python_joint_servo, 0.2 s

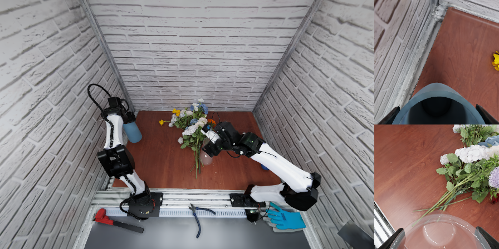R joints 50 74 83 -59 1 0, 221 -49 284, 42 48 -77, 75 -66 0, 69. L joints 21 101 101 -54 0 0, 426 467 238, 54 20 -82, 36 -93 0, 76. Camera -131 64 894, 63 0 -78, 1 -100 1
right.servo_j([0.874, 1.288, 1.455, -1.032, 0.012, 0.007])
right.gripper.move(0.069)
left.servo_j([0.372, 1.754, 1.754, -0.951, 0.001, 0.004])
left.gripper.move(0.076)

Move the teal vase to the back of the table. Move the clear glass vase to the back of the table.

right.servo_j([0.624, 1.218, 1.411, -1.005, -0.017, -0.021])
right.gripper.move(0.027)
left.servo_j([0.308, 1.800, 1.902, -0.936, -0.009, -0.013])
left.gripper.move(0.035)
